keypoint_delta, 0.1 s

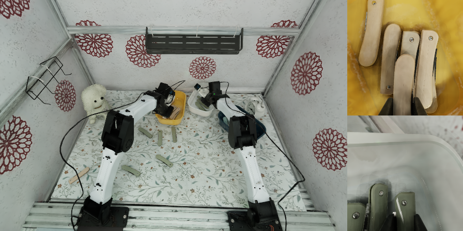R 199 763 784, -14 63 76, 65 -52 56, 24. L -46 748 628, 21 90 38, 87 1 -50, 22. Camera 792, -1 77 63, 100 1 0

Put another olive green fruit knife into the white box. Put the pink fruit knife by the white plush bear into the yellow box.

R499494507519471527488495498 L504498504491494519529495498
